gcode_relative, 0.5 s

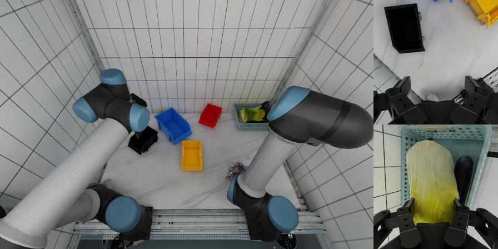R 615 -448 142, 60 8 -79, -78 -14 -61, 55. L 325 314 320, -2 2 -100, -65 -76 0, 85. Camera -133 56 898, 65 0 -76, 0 -100 -1

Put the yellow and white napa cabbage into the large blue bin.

T1 G91 G1 X-13.9 Y1.6 Z23.1 A0.0 B0.0 C0.0 S15.4
